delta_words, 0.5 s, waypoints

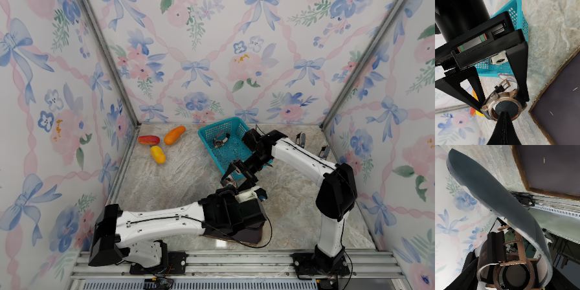R 65 657 351, -73 48 -49, 69 49 -53, 67. L 63 634 312, 13 58 81, 34 74 -58, 0. Camera 871, 2 77 63, 100 -2 0

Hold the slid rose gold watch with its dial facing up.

R right 0 tipaway 0 close 5 L left 2 down 5 away 2 tipleft 1 close 1
